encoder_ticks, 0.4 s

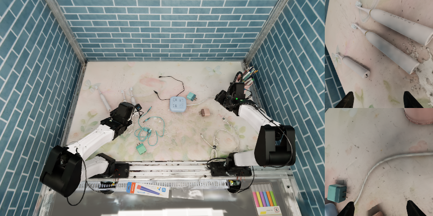R joints 0 80 44 -14 0 38, 361 -301 101, 63 1 -78, -47 -79 -39, 63. L joints -26 65 29 -17 -28 37, 278 254 90, 68 19 -71, -55 -51 -66, 61. Camera -157 50 930, 49 -2 -87, -2 -100 1
2052,2962,2547,1888,2045,2477,63,1750,2785,2373,1851,1727,2470,61

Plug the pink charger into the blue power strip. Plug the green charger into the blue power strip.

2085,3001,2645,1720,2039,2638,61,1653,2778,2437,1644,1711,2564,61
